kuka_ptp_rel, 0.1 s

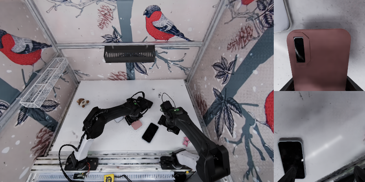R joints 18 67 51 -67 8 51, 194 -265 115, 14 -8 -99, -56 -83 -1, 92. L joints -52 127 101 -62 -10 -87, 287 -25 44, 17 8 -98, 57 -82 3, 75. Camera -127 -60 883, 64 1 -76, -1 -100 -1

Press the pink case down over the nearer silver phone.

R: GRIP(92.3)
L: PTP_REL {A1 0.16, A2 1.78, A3 2.58, A4 -1.12, A5 0.00, A6 0.17}
L: GRIP(68.4)
